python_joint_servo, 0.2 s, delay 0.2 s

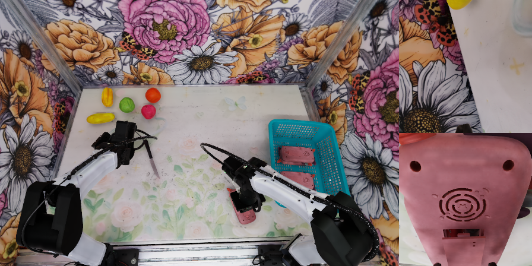R joints 37 94 55 -66 -5 20, 153 -172 43, -26 -8 -96, 28 -96 1, 35. L joints -10 100 58 -20 -55 35, 390 371 110, 42 76 -50, -27 -42 -86, 0. Camera 31 6 843, 48 -2 -88, -3 -100 1
right.servo_j([0.643, 1.638, 0.955, -1.155, -0.092, 0.342])
right.gripper.move(0.035)
left.servo_j([-0.175, 1.748, 1.019, -0.344, -0.962, 0.614])
left.gripper.move(0.000)

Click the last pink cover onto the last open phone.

right.servo_j([0.643, 1.626, 0.982, -1.179, -0.090, 0.333])
